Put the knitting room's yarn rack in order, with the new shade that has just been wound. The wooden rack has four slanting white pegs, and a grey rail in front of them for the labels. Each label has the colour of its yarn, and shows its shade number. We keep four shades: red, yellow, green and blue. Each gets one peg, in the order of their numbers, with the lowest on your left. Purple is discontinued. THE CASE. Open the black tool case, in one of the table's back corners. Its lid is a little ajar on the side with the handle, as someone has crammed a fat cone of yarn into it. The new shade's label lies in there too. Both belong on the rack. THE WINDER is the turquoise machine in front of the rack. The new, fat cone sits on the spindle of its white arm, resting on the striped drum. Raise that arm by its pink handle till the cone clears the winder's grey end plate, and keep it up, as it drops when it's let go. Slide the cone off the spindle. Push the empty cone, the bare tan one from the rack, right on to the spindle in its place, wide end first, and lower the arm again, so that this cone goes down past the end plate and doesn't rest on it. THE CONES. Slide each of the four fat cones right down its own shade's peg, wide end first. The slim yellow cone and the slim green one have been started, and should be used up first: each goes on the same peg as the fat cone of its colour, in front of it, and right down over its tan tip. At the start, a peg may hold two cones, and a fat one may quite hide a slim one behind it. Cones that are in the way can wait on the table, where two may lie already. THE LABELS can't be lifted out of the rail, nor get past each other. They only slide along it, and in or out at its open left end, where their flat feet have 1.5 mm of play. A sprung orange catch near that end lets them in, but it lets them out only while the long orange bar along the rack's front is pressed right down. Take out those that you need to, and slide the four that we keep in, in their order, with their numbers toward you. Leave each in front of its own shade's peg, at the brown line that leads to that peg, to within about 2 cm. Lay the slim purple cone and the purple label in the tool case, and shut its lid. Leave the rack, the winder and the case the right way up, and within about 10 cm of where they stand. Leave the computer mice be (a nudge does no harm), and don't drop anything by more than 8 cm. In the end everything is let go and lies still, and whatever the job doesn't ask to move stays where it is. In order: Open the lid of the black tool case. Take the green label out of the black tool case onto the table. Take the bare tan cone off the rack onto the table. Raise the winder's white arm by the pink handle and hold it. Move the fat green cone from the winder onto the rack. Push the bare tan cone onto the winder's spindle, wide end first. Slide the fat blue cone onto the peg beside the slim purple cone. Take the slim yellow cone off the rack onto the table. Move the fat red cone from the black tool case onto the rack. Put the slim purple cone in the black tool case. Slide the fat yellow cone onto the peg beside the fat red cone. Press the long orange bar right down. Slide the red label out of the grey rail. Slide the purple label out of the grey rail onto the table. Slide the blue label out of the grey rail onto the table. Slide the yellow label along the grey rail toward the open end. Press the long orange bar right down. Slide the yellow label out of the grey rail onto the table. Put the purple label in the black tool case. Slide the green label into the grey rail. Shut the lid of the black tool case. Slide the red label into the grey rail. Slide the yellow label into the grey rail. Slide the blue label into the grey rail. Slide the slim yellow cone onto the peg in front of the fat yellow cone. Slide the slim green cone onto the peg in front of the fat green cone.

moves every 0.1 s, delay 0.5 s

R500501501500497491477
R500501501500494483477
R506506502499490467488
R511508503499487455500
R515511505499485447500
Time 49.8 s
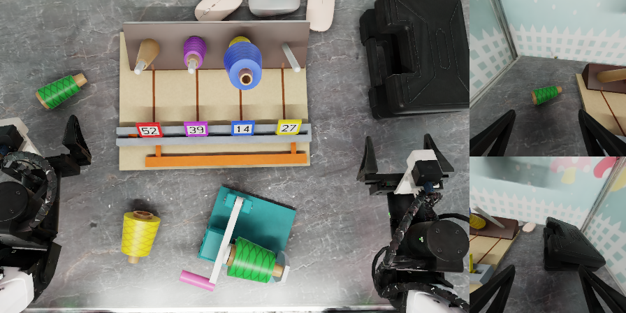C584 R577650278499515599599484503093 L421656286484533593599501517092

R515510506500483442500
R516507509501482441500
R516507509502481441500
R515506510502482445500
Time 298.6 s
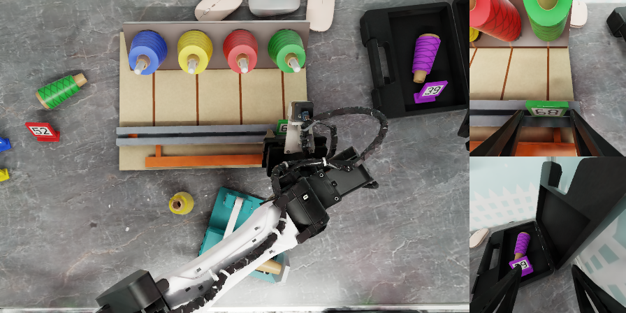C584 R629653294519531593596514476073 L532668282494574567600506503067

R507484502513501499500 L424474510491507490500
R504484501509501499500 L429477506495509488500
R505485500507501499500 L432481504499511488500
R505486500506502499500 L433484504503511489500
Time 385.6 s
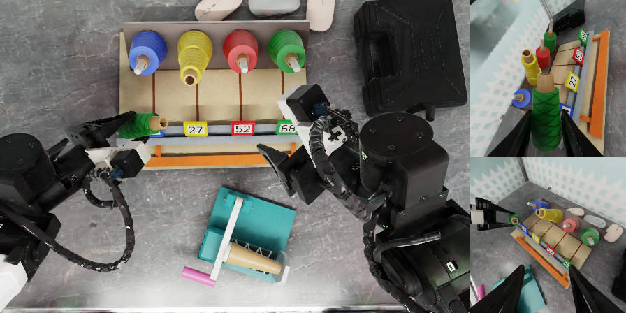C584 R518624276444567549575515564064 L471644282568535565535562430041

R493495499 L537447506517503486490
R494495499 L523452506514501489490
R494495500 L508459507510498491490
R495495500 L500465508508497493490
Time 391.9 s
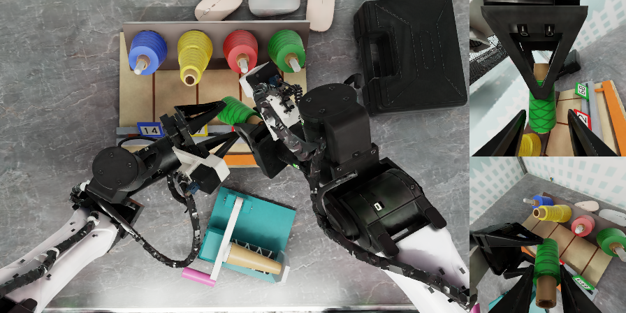C584 R509634283443568546574520564036 L500641281584503553536571439060

R564470521507530469490 L498495494
R558475520507528472490 L499494494
R539491515503520479490 L499495494
R523506512500514485490 L499495495
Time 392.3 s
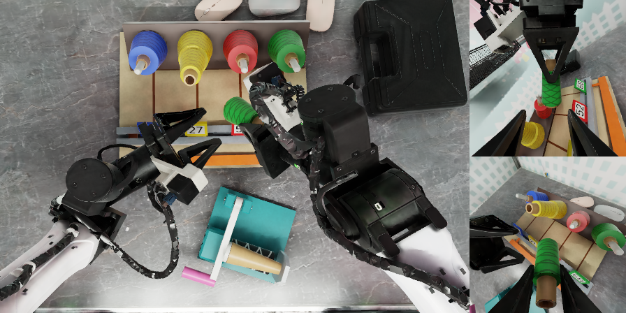C584 R514636283454574549581513558036 L495639278584501554537572441060

R513511507498508490490 L499496497
R508508504498505494490
R504501502500503496490
R502500502500503497490
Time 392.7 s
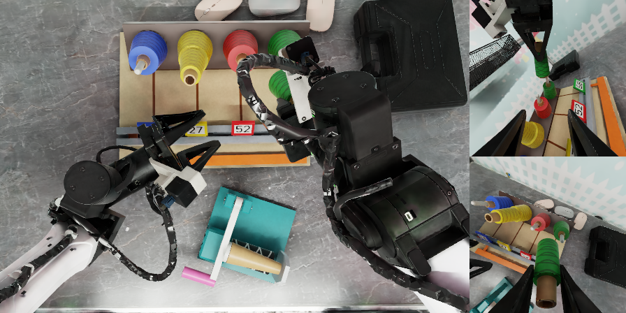C584 R528624291486574565592487536036 L495638277585501553537572441060

R502500502500503498490
R501500502
R500500502
hold
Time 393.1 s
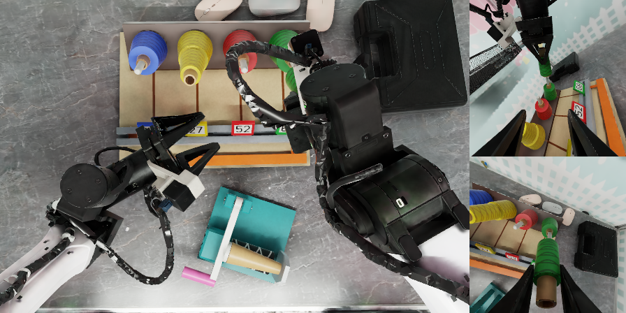C584 R531627292494576565593481531036 L494637277585500552536572441060

hold
hold
hold
hold
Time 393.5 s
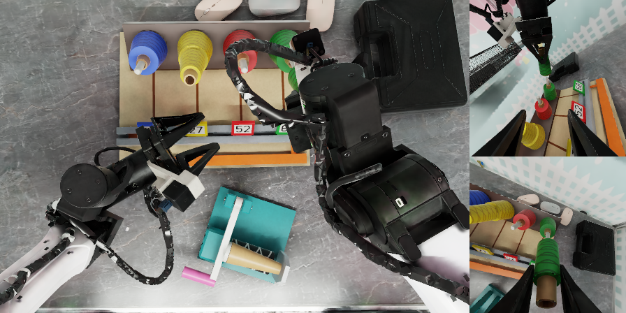C584 R532627292496576565593480529036 L494637277585500552536572441060

hold
R499501502
R498503504500498501490
R498507507
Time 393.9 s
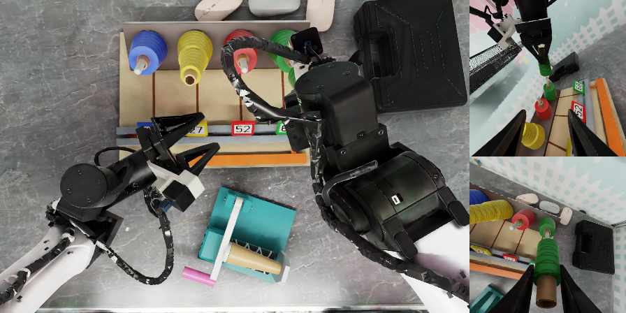C584 R532627292497576565593479529036 L494637277585500552536572441060

R498509510499498502490
R498509511499498502490
R498507510499498502490
R499501508
R500497506502498502490
R500496505502498502490
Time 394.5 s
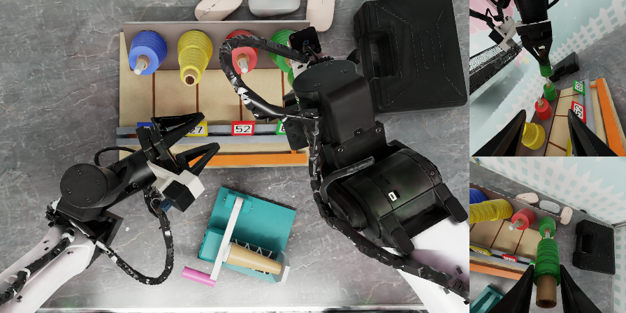C584 R531629293498577564593479529036 L494637277585500552536572441060

R500497504502498502490
R500497504501498502490
R501497504501498502490
R500499507502498502490
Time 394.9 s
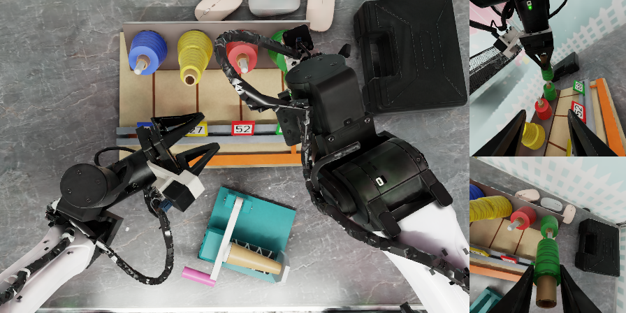C584 R531631294497578562593479530036 L494637277585500552536572441060

R498501510503498502490
R497511516503498501490
R497521521
R499531522
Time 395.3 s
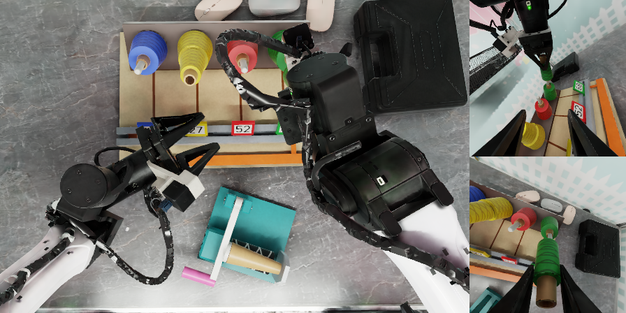C584 R531631295497578562593480530036 L494637277585500552536572441060

R500538527499500500490
R501542528498501499490
R502545529498502499490
R503544526498502499490
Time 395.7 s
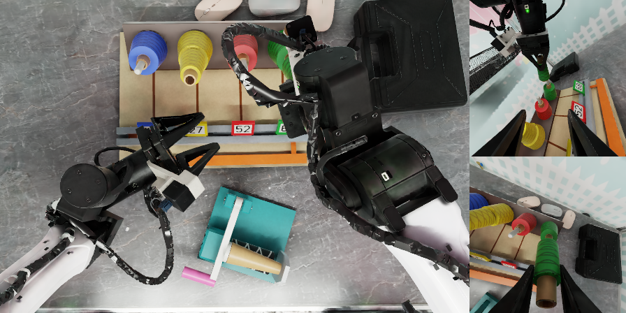C584 R530630298494576565593481531036 L494637277585500552536572441060

R504543522497502499490
R505544519496502499490
R503535511497501499490
R500500500
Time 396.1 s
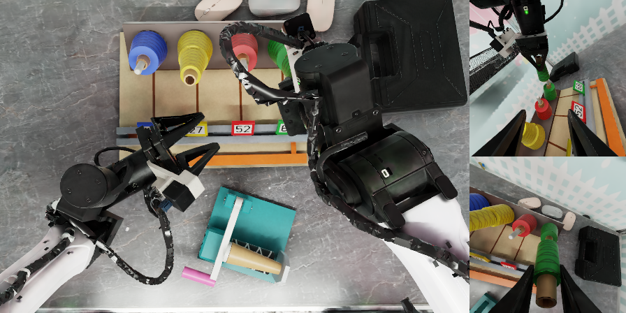C584 R530630299493575565593480532036 L494637277585500552536572441060

R500500500
hold
hold
hold
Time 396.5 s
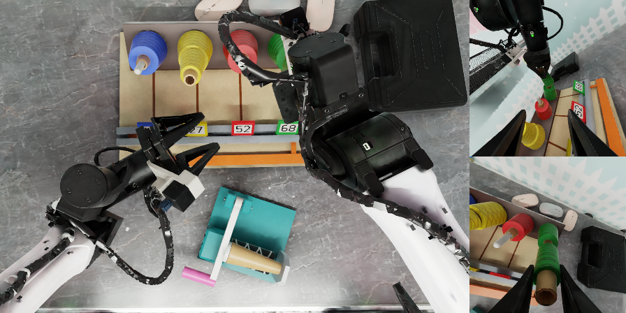C584 R531637304495577564593480531036 L494637277585500552536572441060

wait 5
R500499501503500500490
R499497502505499501490
R498496501508499502490
R498494500511498503490
R498493498512498503490
R498491497513497503490
R498490496514497504490
R497488495514496504490
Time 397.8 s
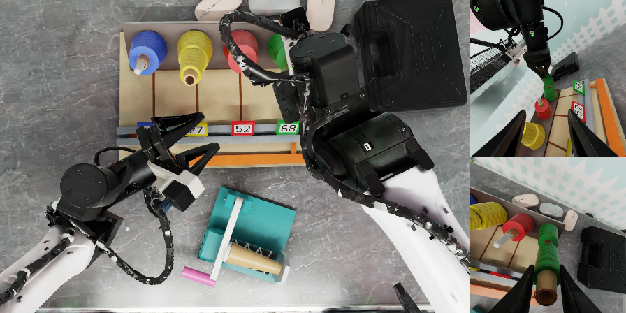C584 R531637304494576565593480531036 L494637277585500552536572441060

R498486494513496504490
R498485492513497503490
R499487492512497503490
R499489493511497503490
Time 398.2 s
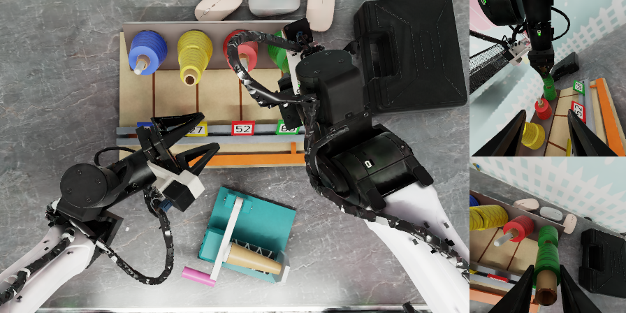C584 R531638303491570571593480531036 L494637277585500552536572441060

R499494496507498502490
R499497499504499501490
R499497499
R500498498
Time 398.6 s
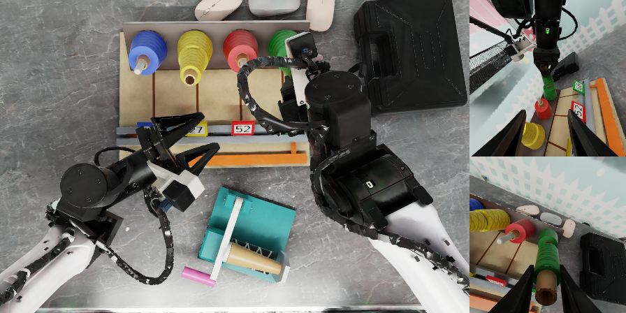C584 R532638301488562577593479531036 L494637277585500552536572441060

R500498498
R500499498
R500499498
R500499497
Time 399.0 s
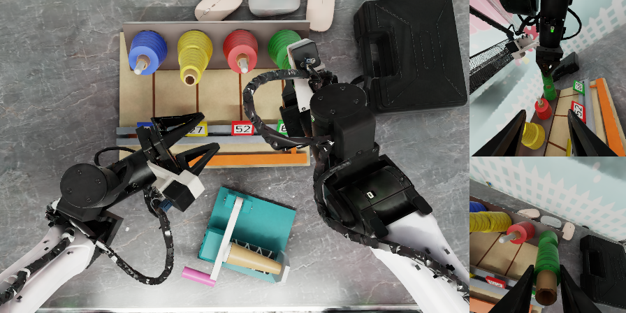C584 R531637301486559579593479531036 L494637277585500552536572441060

R500500497
R500499497
R500496498
R500496498
R500496498
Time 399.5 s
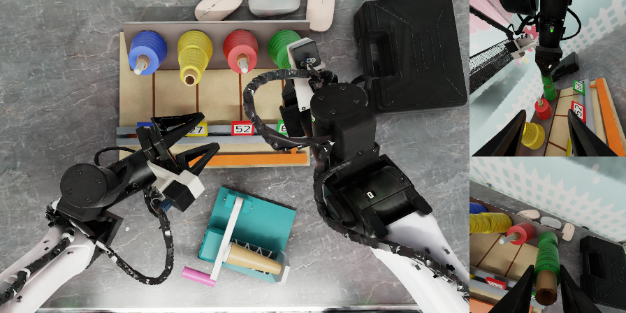C584 R531637301486559580593479531036 L494637277585500552536572441060

R500497499
hold
hold
hold
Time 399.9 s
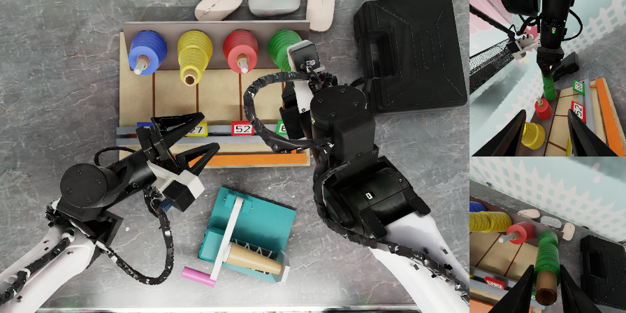C584 R532638301486558580593479531036 L494637277585500552536572441060

hold
R498503502500499501490
R497504505501498502490
R498507507
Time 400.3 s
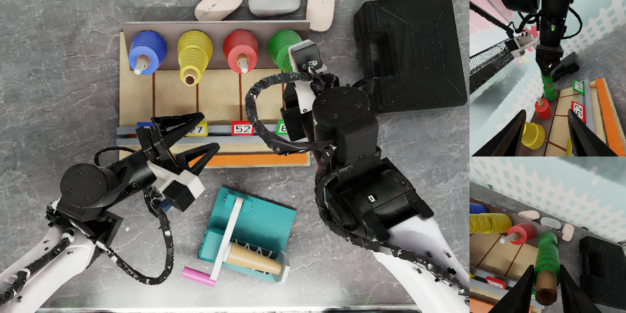C584 R532637301486558580593479531036 L494637277585500552536572441060

R499510510
R500513512
R500517513
R500520513
R500523515498501499490
R500520514
R498514511
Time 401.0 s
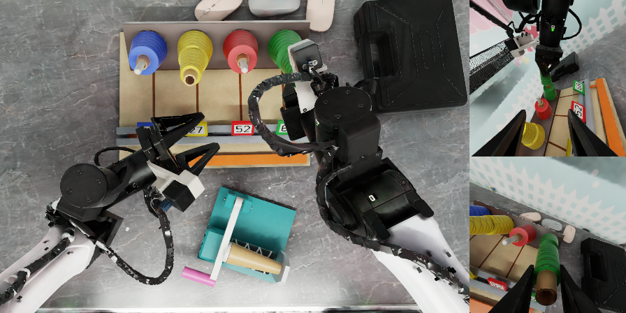C584 R531636301483556581592480533036 L494637277585500552536572441060

R498507507
R498506506
R498506506
R498506506
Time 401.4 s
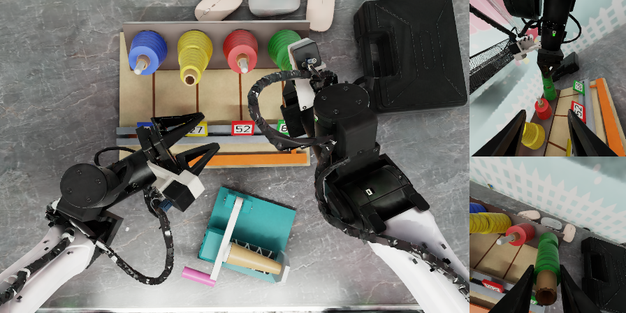C584 R532641303485557580592480532036 L494637277585500552536572441060

R499505505
R499504504
R499502502
hold
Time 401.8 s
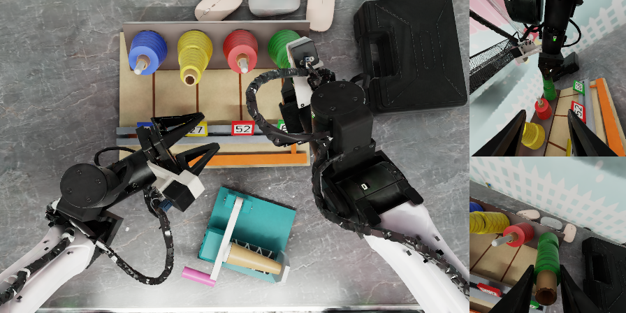C584 R531641304485557580592480532036 L494637277585500552536572441060

hold
hold
R499499500500499501540 L492507498492497501500
R499499500500499501540 L483514496485493502500
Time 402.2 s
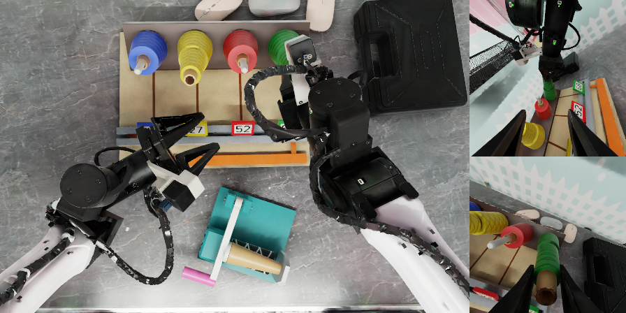C584 R531642305485558580593480532036 L494637277585500552536572441060

R499499500500500501534 L463519488473485503500
L448521482465479503500
R503499496 L439518477462475502500
R504498493499501499500 L437519475461474501500
R505493485 L440525475460474501500
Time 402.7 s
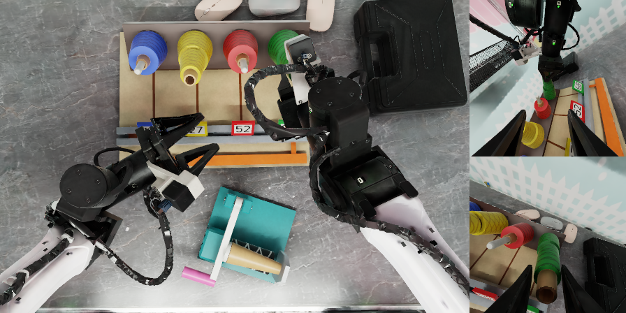C584 R531642305484558580592480533073 L493638275584503553537570439060

R506487476498501498500 L442530473460475500500
R506478467498502499500 L444532471460475499500
R507472462 L443532469460475498500
R515479463498505503500 L444527469462475497500
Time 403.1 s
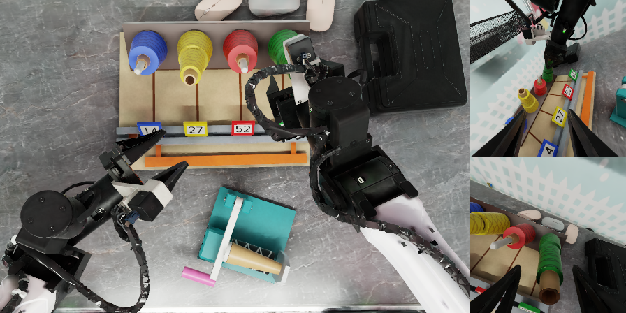C584 R530642305483558580592481533075 L479636269574516566549554432060

R524489466497508506500 L445520470464475495500
R547504471496512508500 L453508475471478495500
R564512475496515510500 L459502479477480495500
R577516479497516511500 L472501485484486496500
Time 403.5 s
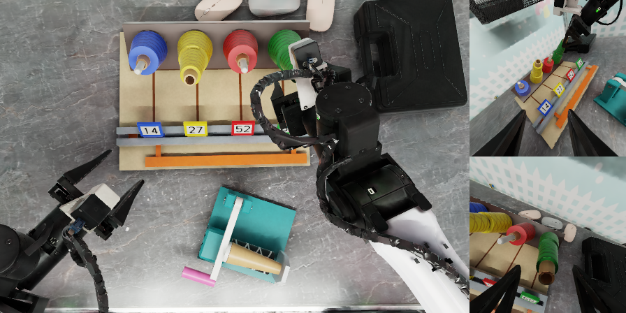C584 R532635300483557580592481533075 L458636261554536576571530436060

R575514482499515511500 L481499491490491496500
R561511486501512510500 L492498495494496497500
R550508489502510509500 L499496498497499498500
R533505491502507507500 L503494500
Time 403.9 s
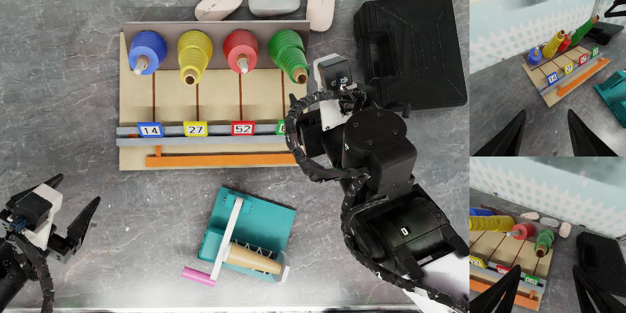C584 R540631293485556581595486527075 L443637255538552577586512450060

R523502492502505505500 L504493501
R509499493502502503500 L503492502
R502498494 L504492502
R499499494 L503493502
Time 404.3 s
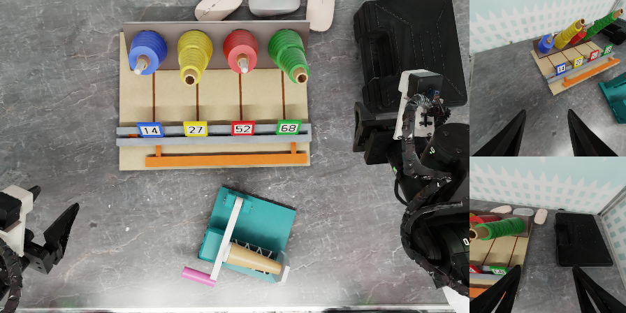C584 R569637289497558581600496506075 L436638252530559575592505460060

R499500494 L503496501
R500500494 L502499500
R500500494
R500499496
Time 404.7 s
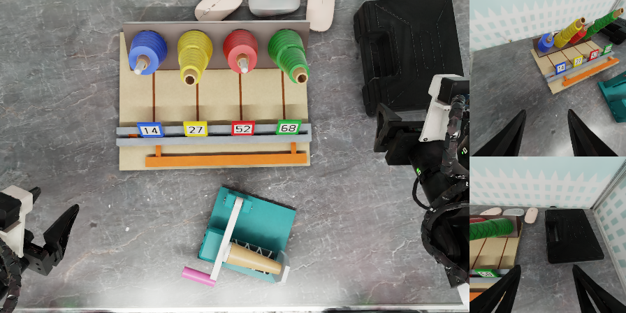C584 R574638288499558581600499502075 L436637252530559575592505460060

hold
hold
hold
hold
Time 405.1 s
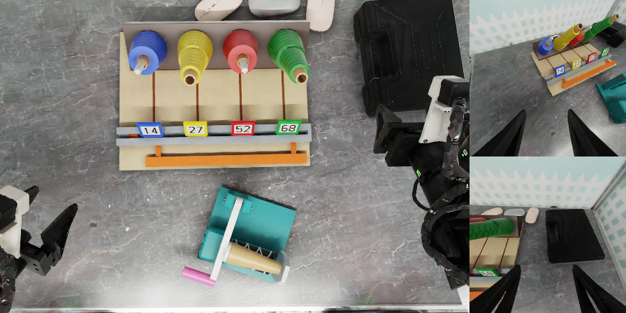C584 R574638288498558582600499503075 L436636252531558575591504460060

hold
hold
hold
hold
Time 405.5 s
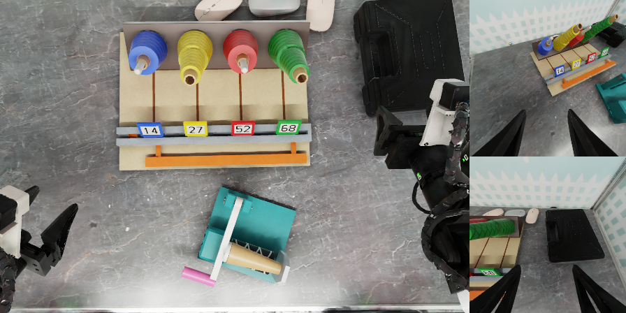C584 R574638287498557582600500502075 L436636252531558575591504460060

hold
hold
hold
hold
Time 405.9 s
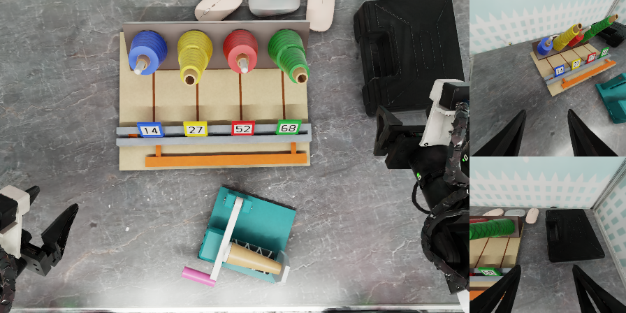C584 R574638287498557582600500502075 L436636252531558575591504459060

hold
hold
hold
hold
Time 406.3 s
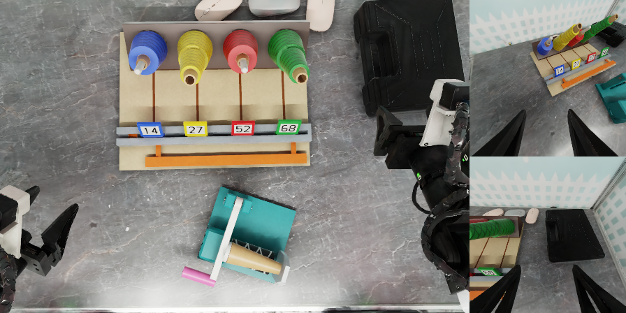C584 R574638287498557582600500502075 L436636252531558575591504459060

done
